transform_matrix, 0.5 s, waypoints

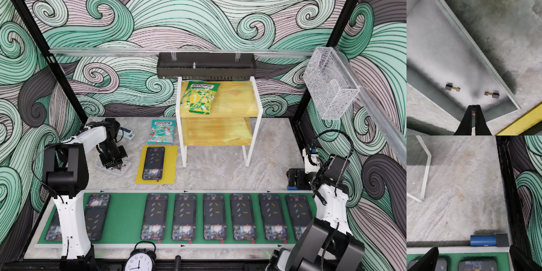R 314 -433 142, 69 1 -72, 0 -100 -1, 90. L 416 308 28, -3 0 -100, 51 -86 -1, 4. Camera -130 -60 887, 65 -1 -76, 0 -100 1
right matrix: 0.725 -0.001 0.689 0.314 -0.010 -1.000 0.009 -0.433 0.689 -0.014 -0.725 0.142; gripper: 0.090
left matrix: 0.860 0.510 -0.027 0.416 0.510 -0.860 -0.002 0.308 -0.024 -0.012 -1.000 0.028; gripper: 0.004

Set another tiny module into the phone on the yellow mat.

right matrix: 0.724 0.001 0.690 0.315 -0.009 -1.000 0.011 -0.432 0.690 -0.014 -0.724 0.142; gripper: 0.089
left matrix: 1.000 0.027 -0.013 0.395 0.027 -1.000 0.002 0.269 -0.013 -0.002 -1.000 0.072; gripper: 0.001
